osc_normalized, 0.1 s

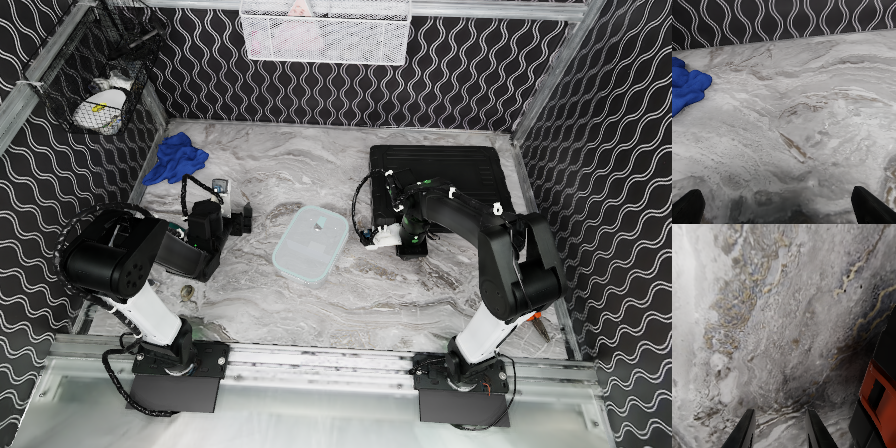R 273 -193 54, 4 -2 -100, 100 5 4, 32. L 378 262 69, 92 2 -39, -2 -100 -9, 93. Camera -159 -36 855, 53 2 -85, 5 -100 1

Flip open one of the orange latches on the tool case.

[0.070, 0.010, 0.027, 0.005, -0.012, 0.002, 0.32, 0.000, 0.000, 0.000, 0.000, 0.000, 0.000, -1.00]
